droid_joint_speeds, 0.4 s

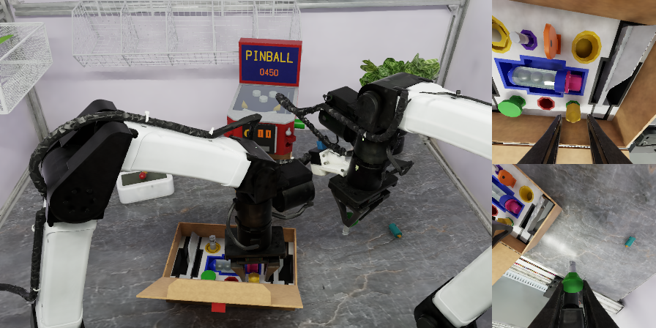R joints 33 74 69 -80 0 -2, 185 -188 167, 7 5 -100, 56 -83 0, 27. L joints -64 108 80 -61 0 -64, 150 -13 64, -1 -1 -100, -1 -100 1, 34. Camera -357 22 678, 81 -3 -58, -4 -100 0

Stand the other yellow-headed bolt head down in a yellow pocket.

[0.00, 0.00, 0.00, 0.00, 0.00, 0.00, 0.82, 0.00, 0.00, 0.00, 0.00, 0.00, 0.00, 0.63]
